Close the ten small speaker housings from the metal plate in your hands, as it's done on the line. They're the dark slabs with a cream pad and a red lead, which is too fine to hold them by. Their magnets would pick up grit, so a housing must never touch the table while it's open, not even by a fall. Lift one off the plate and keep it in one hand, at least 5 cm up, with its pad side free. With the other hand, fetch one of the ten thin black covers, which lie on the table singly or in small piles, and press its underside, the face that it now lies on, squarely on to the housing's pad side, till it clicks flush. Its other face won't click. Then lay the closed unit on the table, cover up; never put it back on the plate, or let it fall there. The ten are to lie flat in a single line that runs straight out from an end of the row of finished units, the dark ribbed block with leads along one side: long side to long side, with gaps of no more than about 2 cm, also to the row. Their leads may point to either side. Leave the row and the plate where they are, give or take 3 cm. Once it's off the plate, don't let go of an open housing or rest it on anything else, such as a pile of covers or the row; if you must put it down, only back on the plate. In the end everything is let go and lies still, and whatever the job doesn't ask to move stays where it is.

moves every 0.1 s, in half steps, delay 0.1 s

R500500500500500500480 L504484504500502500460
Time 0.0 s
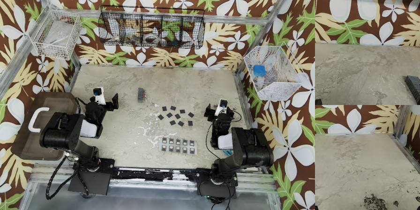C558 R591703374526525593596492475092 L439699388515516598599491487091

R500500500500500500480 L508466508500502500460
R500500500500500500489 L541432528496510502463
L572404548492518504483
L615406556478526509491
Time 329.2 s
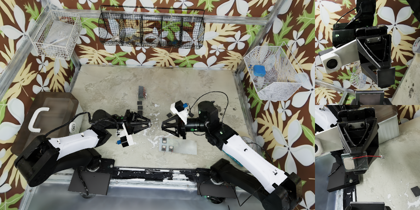C558 R510666325405528509519535592028 L499662328598484491514596474022

R490446493525498517490
R496448490521498515490
R497452488519496515490
R497454486517494515490
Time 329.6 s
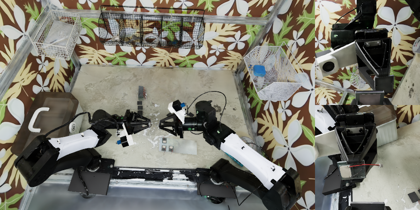C558 R509666327404527511519531593028 L499662328598484491514596474022

R497454484517494513490
R499460484515494511490
R499470488510496509490
R500482494506496506490
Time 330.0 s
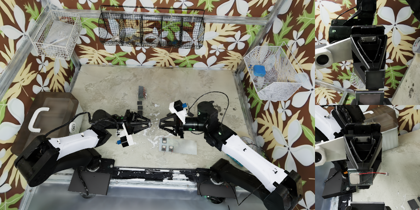C558 R508661325403522511517527595028 L499662328598484491514596474022

R498494496
hold
hold
hold
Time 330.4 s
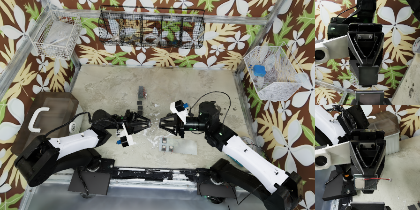C558 R508660325402520510515525596028 L499662328598484491514596474022

hold
hold
hold
hold
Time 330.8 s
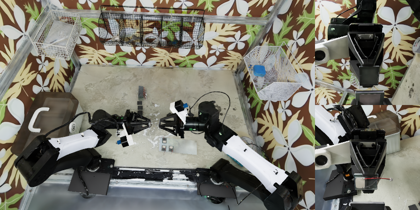C558 R508660325402520510515525596028 L499662328598484491514596474022

hold
R494500500498500502490
R486500501
R480500501498500504490
R480500505498502506490
R482500509500504506490
R485500511500506506490
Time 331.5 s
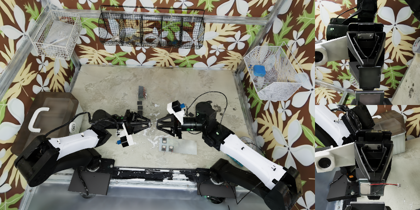C558 R505660324402518506511527596028 L499662328598484491514596474022

R487502511500506504490
R489502511500506502490
R491504510500508500490
R491504510500508500490
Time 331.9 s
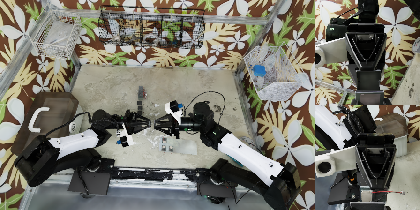C558 R503660324402517505510527596028 L499662328598484491514596474022

R493502510502506500490
R495502512502506500490
R497502512502506500490
R498498510502506502490
